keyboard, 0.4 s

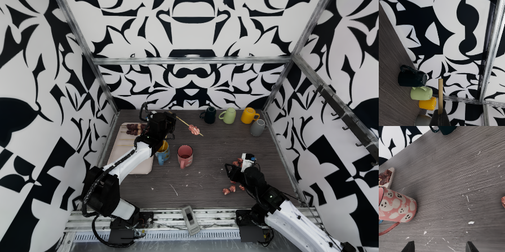R 220 774 345, -37 50 78, 83 56 4, 52. L -74 631 572, 31 26 91, 18 -96 21, 3. Camera 909, 1 78 62, 100 -1 0

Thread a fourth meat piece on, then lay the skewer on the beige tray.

R> d15 f34 s12 k10 q3 l13 x1 L> d1 x3
